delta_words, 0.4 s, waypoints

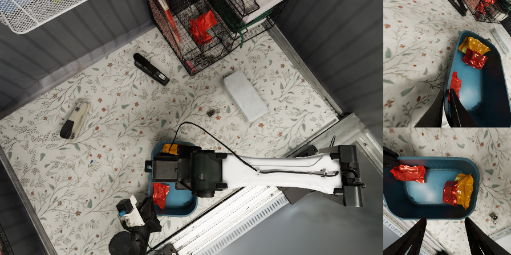R -22 640 -20, -20 98 1, 4 -1 100, 65. L -140 705 -133, 7 66 75, 93 -31 19, 9. Camera 774, 0 99 16, 100 0 0

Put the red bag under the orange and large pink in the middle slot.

R right 3 down 13 near 5 tipnear 1 cw 1 tipright 3 open 1 L tipaway 0 close 4
